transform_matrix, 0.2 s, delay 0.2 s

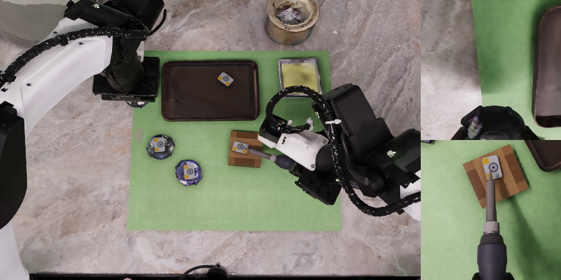R 218 -128 83, 22 36 -91, 88 -47 3, 18. L 354 141 55, 7 -2 -100, -5 -100 2, 44. Camera 0 5 859, 32 1 -95, 0 -100 -1
right matrix: 0.415 0.884 0.217 0.218 0.807 -0.467 0.360 -0.128 0.420 0.025 -0.907 0.083; gripper: 0.018
left matrix: 0.996 -0.050 0.068 0.354 -0.049 -0.999 -0.019 0.141 0.069 0.016 -0.997 0.055; gripper: 0.044

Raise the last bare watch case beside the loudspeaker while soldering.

right matrix: 0.395 0.881 0.260 0.228 0.790 -0.470 0.393 -0.120 0.469 0.051 -0.882 0.096; gripper: 0.000
left matrix: 0.971 0.238 0.036 0.316 0.238 -0.971 0.000 0.098 0.035 0.008 -0.999 0.058; gripper: 0.033
